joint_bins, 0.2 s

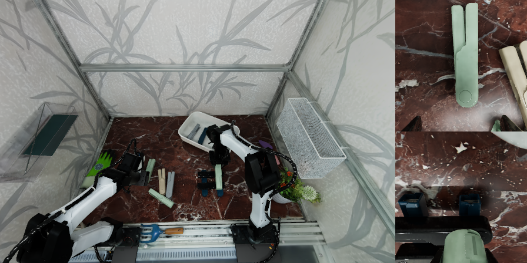R joints 24 112 89 -74 -4 24, 300 -161 95, -15 1 -99, -1 -100 0, 32. L joints -19 66 37 -36 -6 -10, 250 234 86, 43 -3 -90, -13 -99 -3, 70. Camera -108 -38 891, 63 -2 -78, -2 -100 1

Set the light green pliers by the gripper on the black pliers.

128 128 127 129 128 127 0 127 128 127 129 127 128 188
